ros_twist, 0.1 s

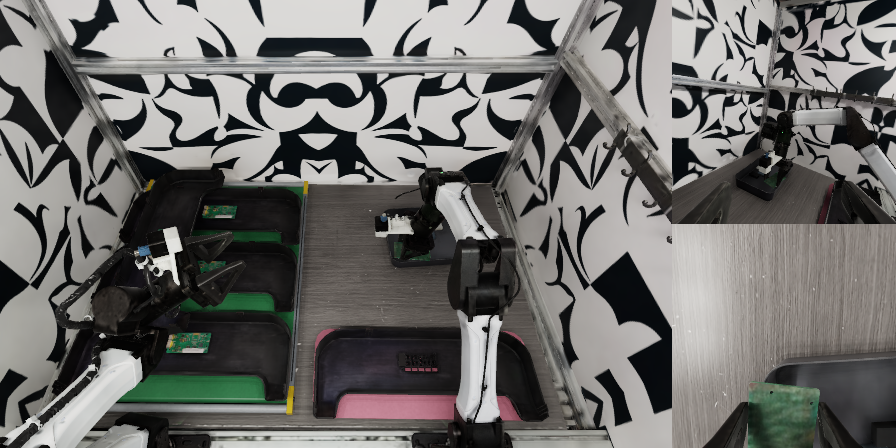R 455 -229 80, -2 33 -94, 100 1 -2, 47. L 267 133 348, 47 -84 28, -88 -43 17, 72. Camera -104 -43 911, 61 -1 -79, -1 -100 1

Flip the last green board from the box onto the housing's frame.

right_twist: {linear: {x: -0.066, y: 0.072, z: 0.077}, angular: {x: 0.47, y: -0.06, z: -0.19}}
right_gripper: {position: 0.037}
left_twist: {linear: {x: 0.000, y: 0.000, z: 0.000}, angular: {x: 0.00, y: 0.00, z: 0.00}}
left_gripper: {position: 0.072}
